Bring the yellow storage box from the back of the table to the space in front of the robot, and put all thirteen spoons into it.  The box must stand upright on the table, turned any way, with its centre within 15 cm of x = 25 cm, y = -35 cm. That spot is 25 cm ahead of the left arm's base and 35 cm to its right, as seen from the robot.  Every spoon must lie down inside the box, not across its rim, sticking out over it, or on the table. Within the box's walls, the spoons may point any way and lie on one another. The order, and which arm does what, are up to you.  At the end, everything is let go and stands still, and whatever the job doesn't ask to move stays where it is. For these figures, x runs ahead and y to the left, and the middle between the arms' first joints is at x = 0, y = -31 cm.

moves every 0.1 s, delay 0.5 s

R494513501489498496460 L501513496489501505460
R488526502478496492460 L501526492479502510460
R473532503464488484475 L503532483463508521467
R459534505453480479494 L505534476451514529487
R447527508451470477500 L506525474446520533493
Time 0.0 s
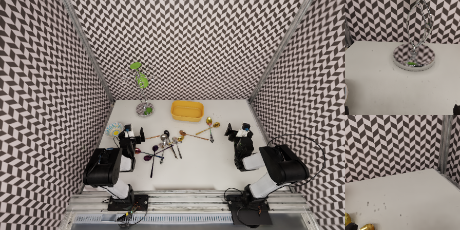C551 R598684374523505597597507476095 L437689374493514599600500507094

R440526507451463477500 L507523471443524534500
R437528503454456479500 L507523466440529533500
R436528500457452482500 L507517463440532531500
R437528498461448486500 L506515461441536526500
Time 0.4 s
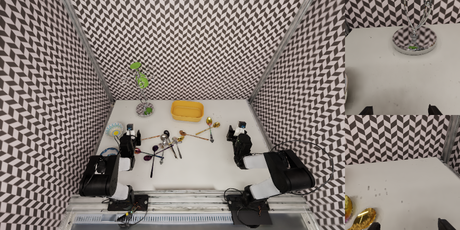C551 R593686376517524595598493484051 L437691373494534594599514501043

R436523497466445490500 L506517457440538522500
R437516496473443496500 L506512463444541517500
R439511496477443500500 L508504472449543513500
R441510500482447503500 L512505481459542508500
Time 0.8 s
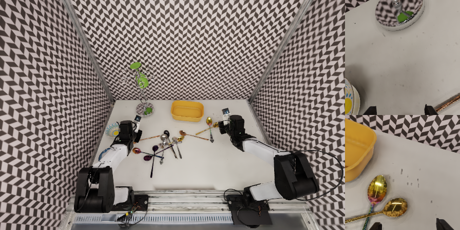C551 R577684385496552585595476519050 L440688373497566575590535474042

R444509506486451505500 L516509485466540505500
R442513509490459505500 L517515478475532502500
R439517510492465505500 L517517476482525500500
R447516504494473504500 L512511476488515499500
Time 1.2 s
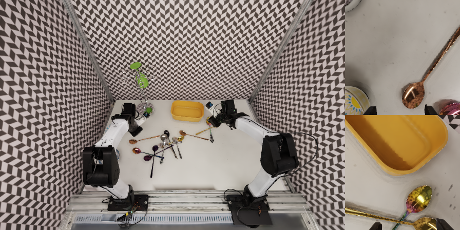C551 R560686393467575558570479568050 L441689374498593536566529430042

R459513500496480504500 L507507481491509499500
R479508491495488502500 L504505484492505499500
R490503490495493502500 L502505485493503499500
R495501489495495502500 L503504485493502499500
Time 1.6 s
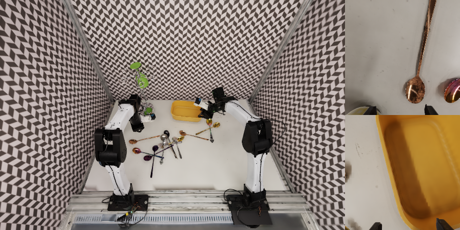C551 R544688405446577533536486592050 L446691376499599512535511407042

R495502490496496502500 L503505486493502499500
R495505491496496502500 L502504487494501499500
R495506491495497502500 L502503491495501499500
R496506492496497501500 L501503494497500499500
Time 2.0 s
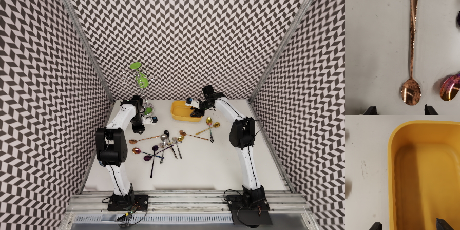C551 R532691409440577523519486597050 L448692374499600509527508404042

R497504495497498501500 L501501498
R498501497
R498497499
R498497500
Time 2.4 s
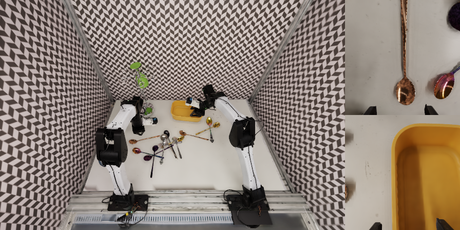C551 R532691408439576521518487598050 L448693371500600504526504403042

R499497501
R500498501
R500498501
hold
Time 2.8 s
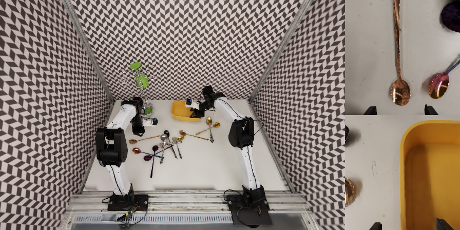C551 R531693407438576517516491598050 L449693370501600502525502403042

hold
R495506504502501500500 L500508505502500500500
R489513507504501500500 L499516509504499500500
R483528506 L499534511505499500500
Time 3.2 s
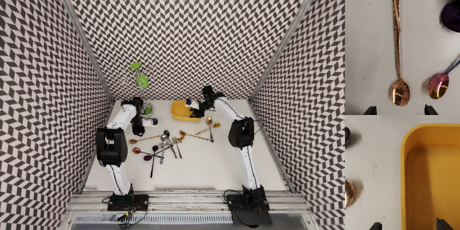C551 R531692407437576517516491598050 L449693370501600502525502403042

R481542504500501499500 L498547514505498500500
R485545504 L498549512504498500500
R490544506498503498500 L498545512504498500500
R497536505498504498500 L498532512505498500500
R499526506499504498500 L499523512506498500500
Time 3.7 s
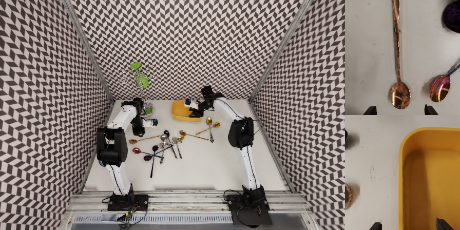C551 R529693407436575518515489598050 L449697370501600502525502403042

R502520504499504498480 L499516511506499500500
R502518503499503498480 L499514510505499500500
R503516501498503497470 L499514508504499500500
R504514499497503497480 L499515507503499500500
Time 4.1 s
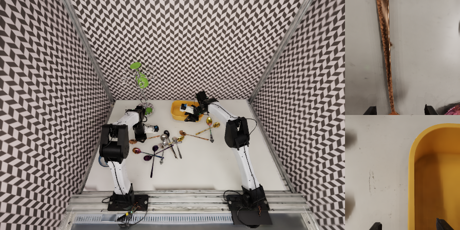C551 R522704407436575516512489599050 L448713369501600499525499403042

R505510498497503497479 L499520505502499500476
R505507498496503497488 L499525503501499500476
R505502497496503496500 L498525507502499501468
R505497496496503496500 L495526508503498501480
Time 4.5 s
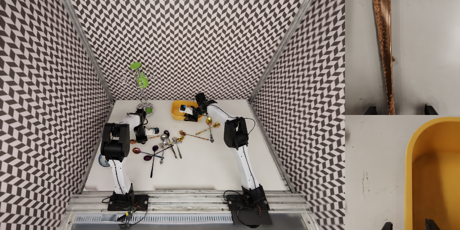C551 R522706408435574517513488598026 L449718370501600502525501403042

R507486494495503496500 L495518505502498501494
R507475492495503496497 L497511505
R507455493498502497497 L497511505
R506439495503500499497 L497512505
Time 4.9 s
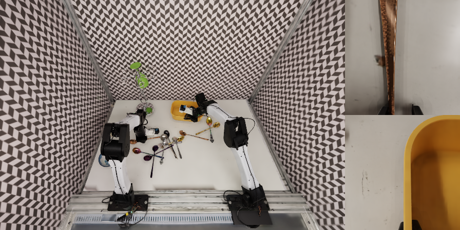C551 R522706408435574517513489599004 L449718370502600501525500403006

R511443474506494499497 L497512505
R518453451508488498497 L497512505
R525468427506484497497 L497512505
R525473423507482499497 L497512505
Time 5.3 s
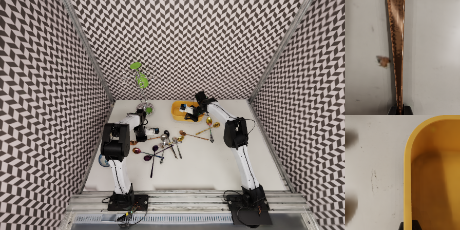C551 R522703406437576514513493599004 L449718370502600501525500403004

R523480426508482501497 L497512505
R521487426508481502497 L497512505
R521491425507481503497 L497511505
R521491424506481503497 L497511505
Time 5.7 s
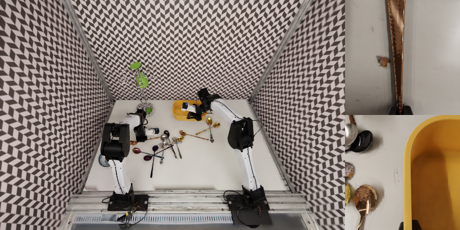C551 R527692395439579509508495600004 L449718370502600501525500403004

R522491422505481504497 L497512505
R522492420504481504497 L497512505
R523494416502481504497 L497512505
R524496414500481504497 L497512505
